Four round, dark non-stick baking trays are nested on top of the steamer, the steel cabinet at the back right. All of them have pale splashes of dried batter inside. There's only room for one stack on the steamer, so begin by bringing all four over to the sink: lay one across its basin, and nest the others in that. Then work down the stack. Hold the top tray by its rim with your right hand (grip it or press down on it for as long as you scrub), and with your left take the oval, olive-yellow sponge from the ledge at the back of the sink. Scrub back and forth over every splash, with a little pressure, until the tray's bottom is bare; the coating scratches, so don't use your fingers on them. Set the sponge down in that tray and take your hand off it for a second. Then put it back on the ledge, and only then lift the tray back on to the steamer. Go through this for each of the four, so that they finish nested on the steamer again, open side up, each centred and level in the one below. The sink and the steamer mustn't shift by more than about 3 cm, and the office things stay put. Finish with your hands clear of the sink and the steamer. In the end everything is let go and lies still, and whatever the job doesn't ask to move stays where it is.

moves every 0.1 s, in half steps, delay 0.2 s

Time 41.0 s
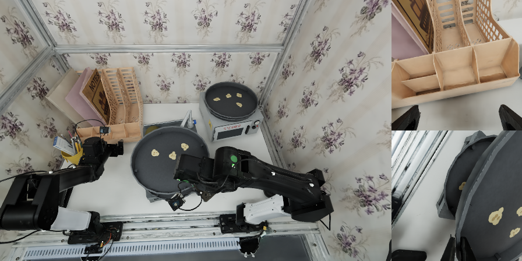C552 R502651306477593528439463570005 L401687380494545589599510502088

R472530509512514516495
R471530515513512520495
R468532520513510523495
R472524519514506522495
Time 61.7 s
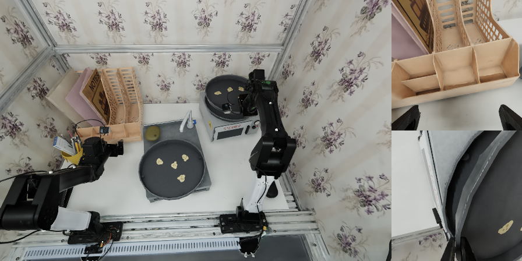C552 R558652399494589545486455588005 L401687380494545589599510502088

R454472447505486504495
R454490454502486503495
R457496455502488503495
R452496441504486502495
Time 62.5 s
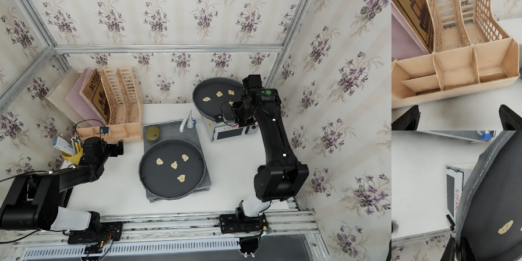C552 R545646375487589544475454585005 L401687380494545589599510502088

R463488463507492502495
R465490459507494502495
R463492455507494502495
R453494443506492501495
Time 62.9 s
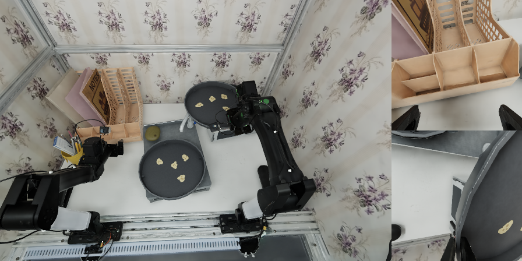C552 R538646366484589544470454583005 L401687380494545589599510502088

R464492457506494501495
R467490457507496502495
R466494456504496502495
R457496445503494500495
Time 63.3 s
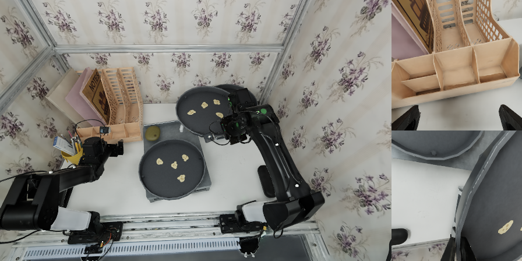C552 R532645356482589543464453581005 L401687380494545589599510502088

R465494459
R468494459504498502495
R466496456504498502495
R454498444504496502495
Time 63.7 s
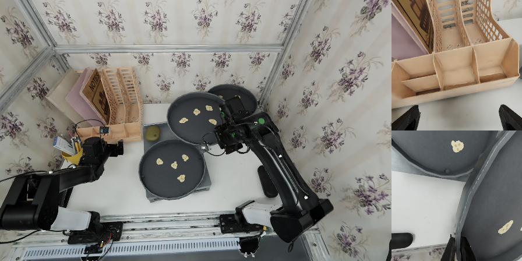C552 R526645347479589541460454579005 L401687380494545589599510502088

R465496459
R468494462504502502495
R465496459504502502495
R457496448503500500495
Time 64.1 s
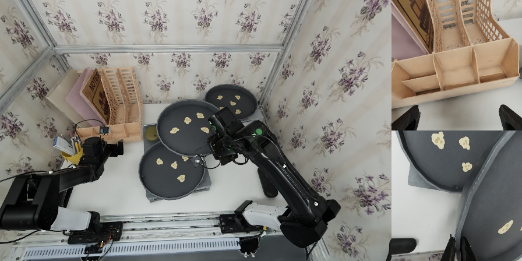C552 R519645335477589539454455576005 L401687380494545589599510502088

R465496461
R469494463504504502495
R465492461505504504495
R454490450507502502495
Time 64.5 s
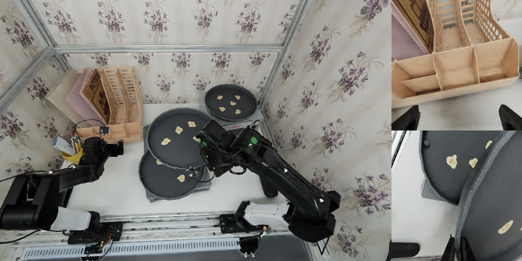C552 R513646325476590535448457574005 L401687380494545589599510502088

R459488463506502505495
R460492468506506505495
R456498466506506505495
R447502455506502505495
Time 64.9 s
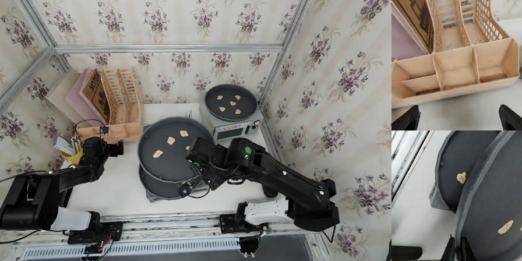C552 R508647314474591533443458571005 L401687380494545589599510502088

R453500468506502505495
R459522483506508505495
R463542488506514505495
R466542496506514505495
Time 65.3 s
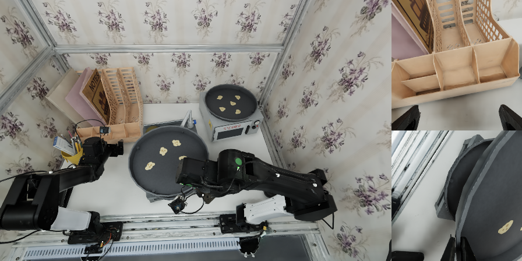C552 R503649306473591531440459569005 L401687380494545589599510502088

R466552499505512506495
R465558510505512509495
R469550512507510509495
R470552513506508511495
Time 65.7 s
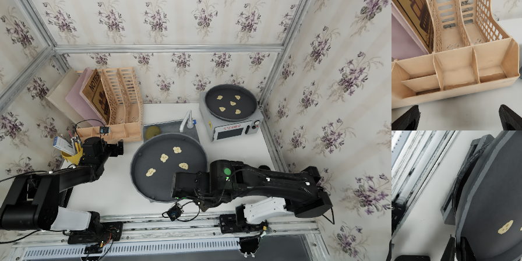C552 R502661304480593531441463572005 L401687380494545589599510502088

R468546515507508515495
R469542516505508514495
R475534527506506511495
R474522535505506514495
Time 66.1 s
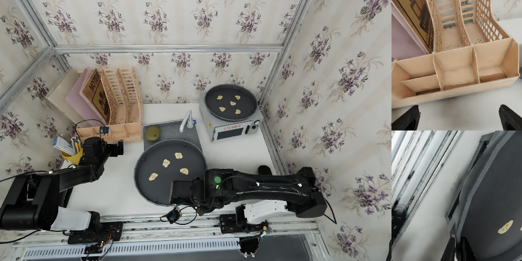C552 R502670304481593531442464573005 L401687380494545589599510502088

R478518540505504514495
R480510533506502511496
R481502530506498511496
R479496529506496508496
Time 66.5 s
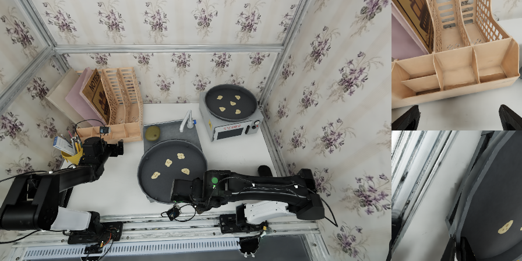C552 R502674307481593531446463576005 L401687380494545589599510502088

R483494531506496508495
R485494529508496507496
R486494528505496506496
R486496528506496505496
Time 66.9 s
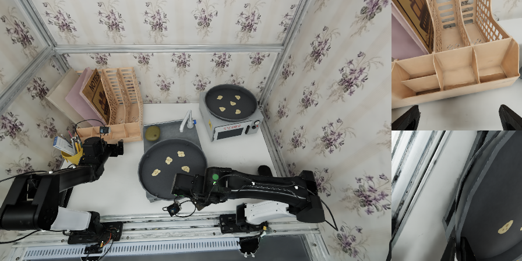C552 R501674310480593531446463576005 L401687380494545589599510502088

R487496525505496506495
R485496519508496507495
R484494515506498508496
R484494512505498506495
